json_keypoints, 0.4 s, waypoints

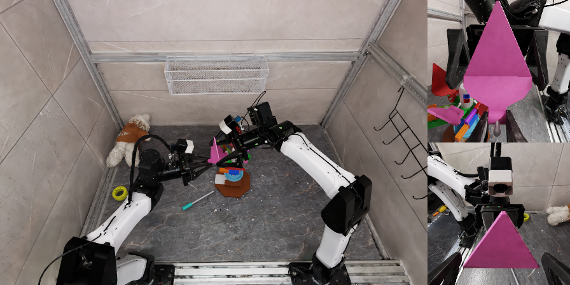R 297 53 343, -26 93 -25, 96 23 -14, 93. L 282 85 305, 24 -97 -1, -96 -23 16, 19. Camera -122 67 897, 64 -1 -77, -1 -100 0
{"right": {"points": [327.3, -59.4, 372.7, 242.1, 40.0, 351.2, 351.1, 65.5, 334.9]}, "left": {"points": [253.8, 201.9, 305.9, 263.1, 80.7, 308.1, 301.0, 89.9, 301.9]}}

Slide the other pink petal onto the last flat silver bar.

{"right": {"points": [328.4, -59.0, 371.2, 242.4, 39.7, 348.8, 351.7, 65.6, 331.6]}, "left": {"points": [253.0, 202.1, 306.5, 269.6, 82.6, 307.6, 293.8, 88.6, 303.6]}}
